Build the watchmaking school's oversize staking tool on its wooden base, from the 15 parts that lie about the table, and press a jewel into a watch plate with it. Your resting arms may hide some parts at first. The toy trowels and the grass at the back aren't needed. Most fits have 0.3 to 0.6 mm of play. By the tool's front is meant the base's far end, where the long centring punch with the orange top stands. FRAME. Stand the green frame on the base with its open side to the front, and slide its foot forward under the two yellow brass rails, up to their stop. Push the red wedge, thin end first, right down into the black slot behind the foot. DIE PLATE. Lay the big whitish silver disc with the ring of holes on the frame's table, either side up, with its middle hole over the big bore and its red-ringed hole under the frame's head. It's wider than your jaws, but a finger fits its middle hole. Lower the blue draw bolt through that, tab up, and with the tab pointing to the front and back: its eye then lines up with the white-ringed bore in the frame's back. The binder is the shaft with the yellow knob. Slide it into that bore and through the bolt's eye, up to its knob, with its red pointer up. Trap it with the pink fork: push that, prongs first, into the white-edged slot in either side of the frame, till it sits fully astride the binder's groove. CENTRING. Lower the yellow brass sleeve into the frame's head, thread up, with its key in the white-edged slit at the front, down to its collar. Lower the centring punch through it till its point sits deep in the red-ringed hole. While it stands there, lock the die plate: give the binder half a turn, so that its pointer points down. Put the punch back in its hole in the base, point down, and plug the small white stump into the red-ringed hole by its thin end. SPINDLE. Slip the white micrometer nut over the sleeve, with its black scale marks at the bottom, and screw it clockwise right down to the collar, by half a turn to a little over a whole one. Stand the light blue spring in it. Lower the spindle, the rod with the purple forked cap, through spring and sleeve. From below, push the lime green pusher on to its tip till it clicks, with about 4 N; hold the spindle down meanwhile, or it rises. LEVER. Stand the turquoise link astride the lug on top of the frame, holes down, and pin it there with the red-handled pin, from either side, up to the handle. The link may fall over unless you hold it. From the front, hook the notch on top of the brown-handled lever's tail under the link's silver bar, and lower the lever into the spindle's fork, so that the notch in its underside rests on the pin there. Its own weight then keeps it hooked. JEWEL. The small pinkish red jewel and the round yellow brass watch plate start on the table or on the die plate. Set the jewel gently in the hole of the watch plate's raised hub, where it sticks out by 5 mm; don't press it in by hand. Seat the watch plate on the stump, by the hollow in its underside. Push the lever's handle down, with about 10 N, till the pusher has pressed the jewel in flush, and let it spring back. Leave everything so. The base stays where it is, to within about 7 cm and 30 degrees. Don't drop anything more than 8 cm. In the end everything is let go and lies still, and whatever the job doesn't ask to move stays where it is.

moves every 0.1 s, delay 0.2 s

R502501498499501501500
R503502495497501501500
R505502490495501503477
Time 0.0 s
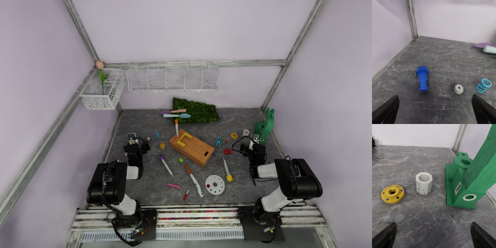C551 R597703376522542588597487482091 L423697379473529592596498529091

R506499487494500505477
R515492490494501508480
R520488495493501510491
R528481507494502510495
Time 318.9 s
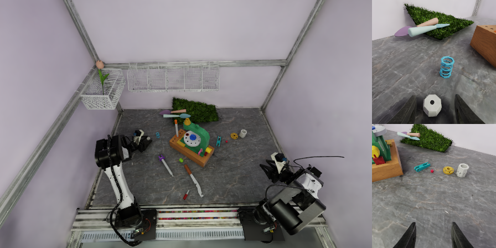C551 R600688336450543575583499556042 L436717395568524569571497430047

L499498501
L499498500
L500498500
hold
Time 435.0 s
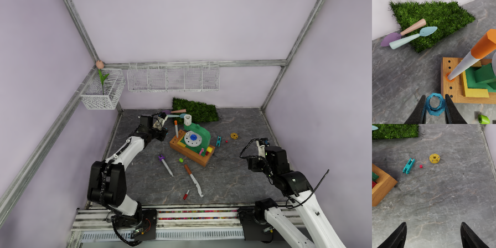C551 R580670337495571570600502506066 L473675383542563565586497448022

L519443469497495501500
L518444468497495501500
L517443468498495502500
L517443468499495502500
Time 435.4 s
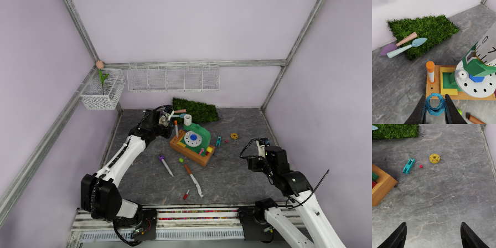C551 R580670337495571570600502506066 L482659376542563565585497448022

L514447470500496501500
L511452474500497500500
L505464483500497500500
L503472490501497499500
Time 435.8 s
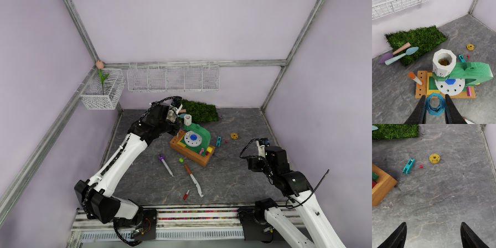C551 R580670337495571570600502506066 L492639367545560566584498445022

L499487496
L497497498499497501500
L496499499499497501500
L496497499
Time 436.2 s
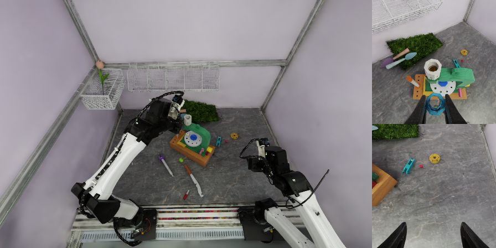C551 R580670337495571570600502506066 L493635366545559567584498446022

L497497499
L497497499
L497496499
L498495500
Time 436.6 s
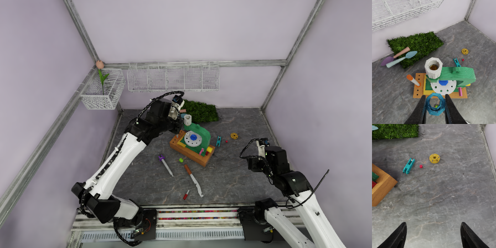C551 R580670337495571570600502506066 L493635366544560567585498447022

L499495500
L500498500
hold
hold
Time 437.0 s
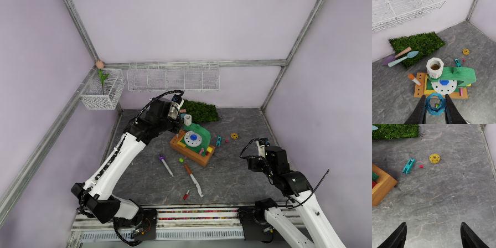C551 R580670337495571570600502506066 L492634366543559568585498448022

hold
L502501503
L504501506
L508502514
L511503521
L514504525
L514503525
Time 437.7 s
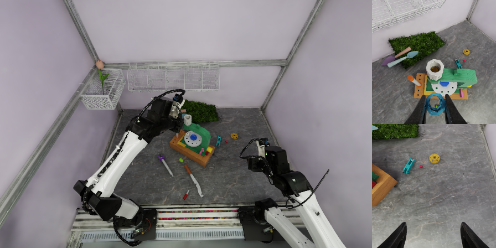C551 R580670337495571570600502506066 L494635369542561567585498448022

L511499519503501499500
L510496517504501498500
L509494515504501498500
L509494516504501498500
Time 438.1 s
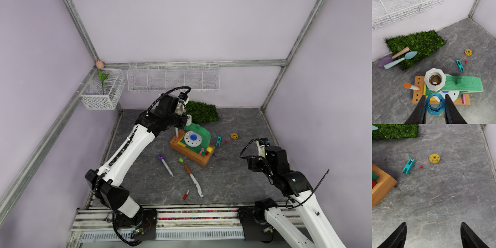C551 R580670337495571570600502506066 L498639375542563566585498448022

L508495515503501498500
L507496513503501498500
L507496512503501499500
L507495512503501499500
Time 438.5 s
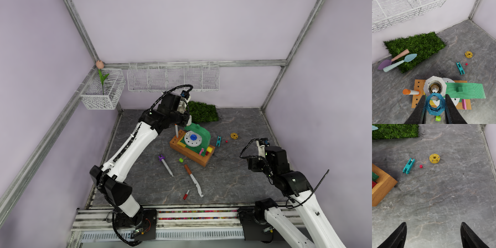C551 R580670337495571570600502506066 L500639378542562566585498448022

L506495511503501499500
L504496510503501499500
L504497508
L503496507503501499500
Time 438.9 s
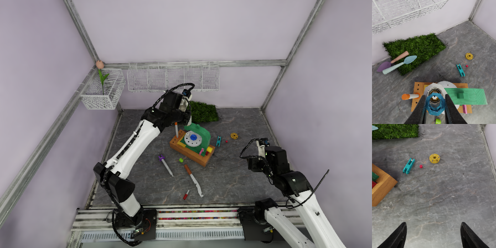C551 R580670337495571570600502506066 L501640380542562566585498448022

L503495507503501499500
L503495506503500499500
L503494506503501499500
L502495505503501499500
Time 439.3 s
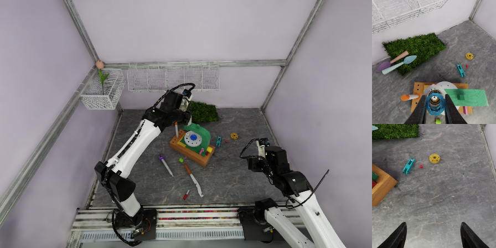C551 R580670337495571570600502506066 L501640380542562566585498448022

L502495505503501499500
L502496504
L501498503
L501499502
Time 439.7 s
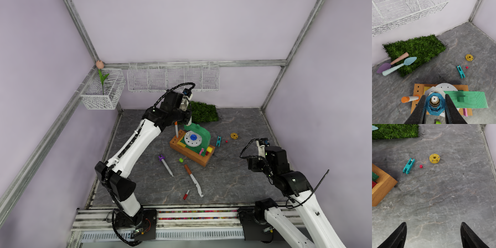C551 R580670337495571570600502506066 L502639381542561567585498448022

hold
hold
hold
hold
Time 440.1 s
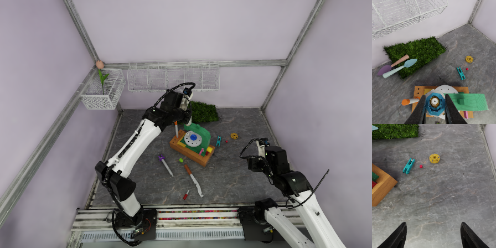C551 R580670337495571570600502506066 L502638382543560568585499447022

L501502499
L502503498
L502504498
L500506499
L500507499
L500509499
L499508498
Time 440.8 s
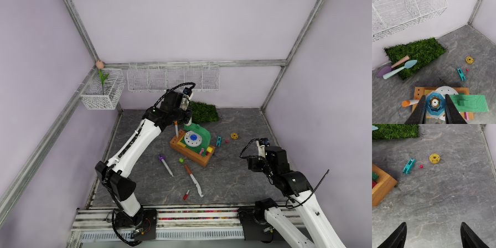C551 R580670337495571570600502506066 L503638382543559568585499447022

L499508497
L498508497
L498506496
L498505496
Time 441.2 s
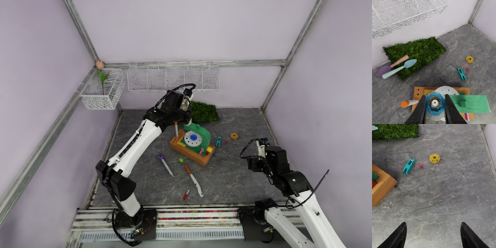C551 R580670337495571570600502506066 L503640382543560568585499447022

L498506496
L497507495
L497508494
L496509493
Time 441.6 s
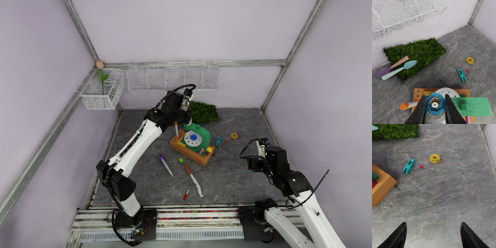C551 R580670337495571570600502506066 L503640383544558569585499447022

L495509492
L500500500500500500500
hold
hold
